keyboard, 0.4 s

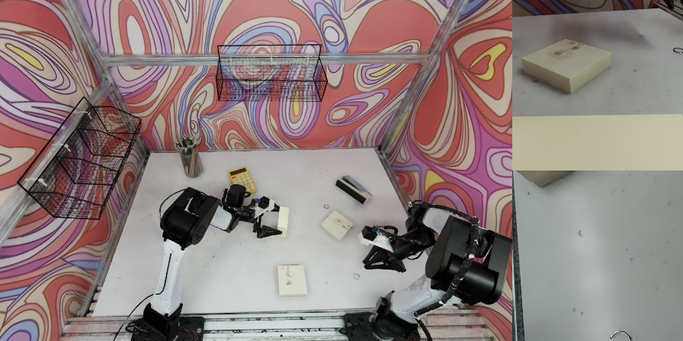R 341 766 278, -68 72 -16, 18 37 91, 16. L 77 793 446, 98 15 -15, -15 1 -99, 90. Camera 845, -1 75 66, 100 1 0

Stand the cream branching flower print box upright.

L> d1 x5
